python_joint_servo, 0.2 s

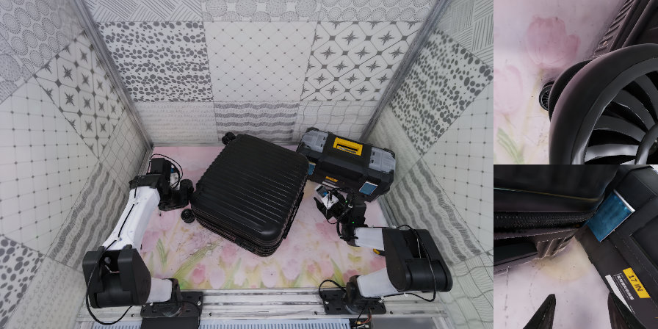R joints -2 85 21 40 -19 -38, 371 -261 91, 86 29 -41, 47 -76 45, 48. L joints 2 80 68 -59 11 -5, 303 284 157, 28 -20 -94, 8 -97 23, 0. Camera -104 58 895, 62 -1 -78, -1 -100 0
right.servo_j([-0.036, 1.483, 0.360, 0.699, -0.328, -0.669])
right.gripper.move(0.048)
left.servo_j([0.029, 1.405, 1.180, -1.037, 0.193, -0.093])
left.gripper.move(0.000)

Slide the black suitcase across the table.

right.servo_j([-0.066, 1.413, 0.343, 0.625, -0.546, -1.091])
left.servo_j([0.068, 1.519, 1.315, -0.937, 0.300, 0.068])
